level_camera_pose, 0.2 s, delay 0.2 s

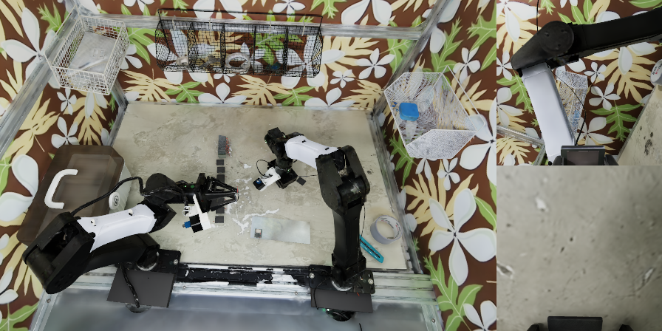R 137 913 491, 1 100 0, -51 0 86, 47. L -29 653 311, 98 -17 -9, 14 95 -28, 22. Camera 926, 1 85 52, 100 -2 0
R534728373501600500449500586047 L493663328598483491514595472022

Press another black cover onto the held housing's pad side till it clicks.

R534729372501600500449501586030 L493663328598483491514595471009
